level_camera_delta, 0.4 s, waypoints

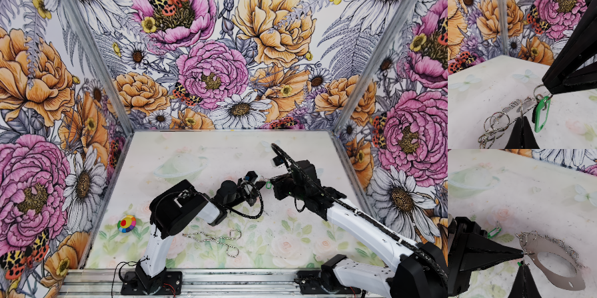R 186 716 448, -43 63 65, 86 6 51, 1. L 155 767 466, 86 8 50, 51 -2 -86, 2. Camera 886, 0 76 65, 100 0 0

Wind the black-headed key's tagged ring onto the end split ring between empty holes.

R501499506500501500499 L499480501505501493498
